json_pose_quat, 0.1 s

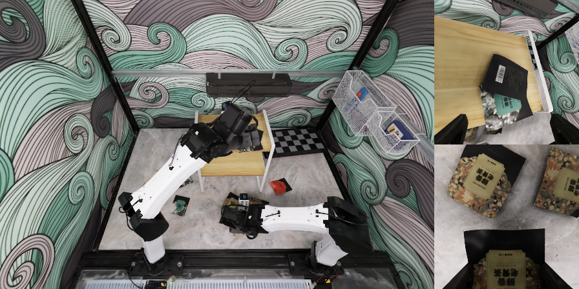R 144 -30 49, 34 3 -94, -1 -100 -3, 67. L 315 -12 401, 68 -40 -62, -13 -89 44, 92. Camera -131 74 890, 64 0 -76, 0 -100 0
{"right": {"position": [0.144, -0.030, 0.049], "rotation": [0.016, -0.984, 0.005, -0.175], "gripper": 0.067}, "left": {"position": [0.315, -0.012, 0.401], "rotation": [0.233, 0.899, 0.026, 0.371], "gripper": 0.092}}

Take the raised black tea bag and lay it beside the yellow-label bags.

{"right": {"position": [0.143, -0.037, 0.025], "rotation": [-0.002, -0.987, 0.002, -0.161], "gripper": 0.062}, "left": {"position": [0.357, -0.026, 0.403], "rotation": [0.176, 0.875, -0.036, 0.449], "gripper": 0.093}}
